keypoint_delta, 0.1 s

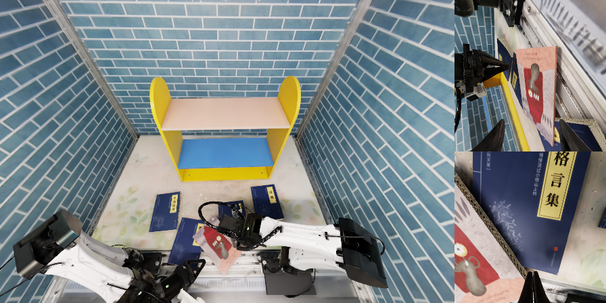R 65 737 152, -4 98 19, 96 -1 28, 0. L -96 714 40, 71 51 49, -40 86 -31, 59. Camera 801, 1 77 64, 100 -1 0

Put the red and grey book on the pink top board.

R500500500500500500500499500 L507499501502491513497496503
